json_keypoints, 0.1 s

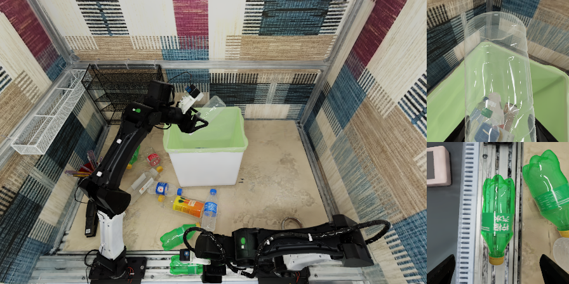R 7 -17 116, -1 48 -88, 100 3 0, 92. L 425 -8 363, 33 -79 -51, -88 -45 13, 59. Camera -107 -49 914, 61 -1 -79, -1 -100 0
{"right": {"points": [8.0, -74.4, 220.9, -49.1, -18.0, 115.6, 62.6, -15.1, 116.0]}, "left": {"points": [385.4, 87.5, 424.3, 390.1, -25.5, 367.9, 459.9, 10.5, 357.3]}}

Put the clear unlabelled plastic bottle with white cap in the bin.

{"right": {"points": [8.6, -74.8, 222.3, -48.9, -17.9, 117.2, 64.0, -15.3, 117.5]}, "left": {"points": [410.8, 52.9, 362.1, 415.5, -43.3, 286.2, 460.4, -22.6, 279.2]}}
